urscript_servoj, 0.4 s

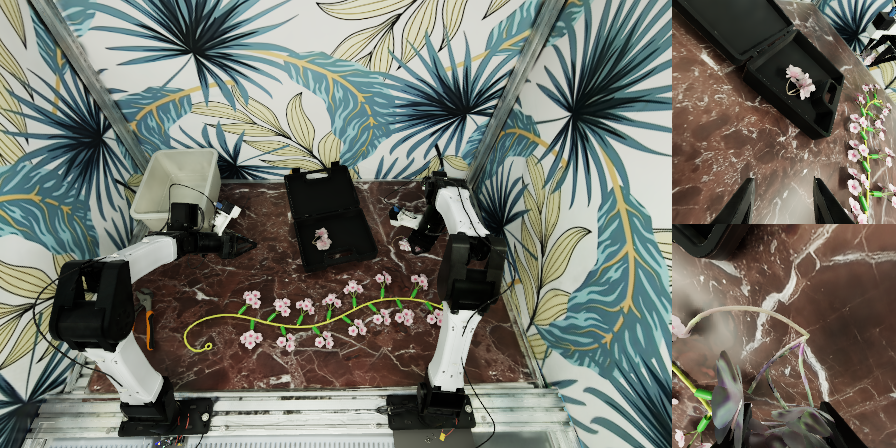R joints -6 120 104 -72 -5 -61, 411 -334 86, 1 8 -100, 82 -57 -3, 48. L joints -3 105 65 -14 53 11, 411 153 110, 31 -81 -50, -63 -57 53, 42. Camera -99 -74 880, 60 -2 -80, -2 -100 1
servoj([-0.1115, 2.1017, 1.8112, -1.2571, -0.0795, -1.0647]) # right
rq_move(124) # right
servoj([-0.0448, 1.8298, 1.1266, -0.2377, 0.9164, 0.1906]) # left
rq_move(141) # left

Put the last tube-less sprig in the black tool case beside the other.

servoj([0.0325, 2.1377, 1.9015, -1.2282, -0.0693, -0.6154]) # right
rq_move(137) # right
servoj([-0.1124, 1.9587, 1.2248, 0.1085, 0.8156, -0.2850]) # left
rq_move(119) # left
